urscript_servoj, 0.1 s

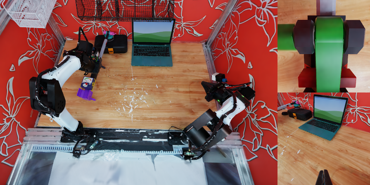R joints -53 67 46 -49 -72 -71, 250 -373 201, 82 50 -29, 52 -86 0, 0. L joints -8 97 74 -45 1 2, 386 243 115, 38 -7 -92, -18 -98 0, 33. Camera -154 -33 869, 46 0 -89, 2 -100 1
servoj([-0.9217, 1.1743, 0.7948, -0.8593, -1.2487, -1.2355]) # right
rq_move(255) # right
servoj([-0.1373, 1.6851, 1.2985, -0.7890, 0.0157, 0.0298]) # left
rq_move(168) # left

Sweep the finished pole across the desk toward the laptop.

servoj([-0.0409, 1.5960, 1.2072, -0.7277, 0.0591, 0.1161]) # left
rq_move(199) # left
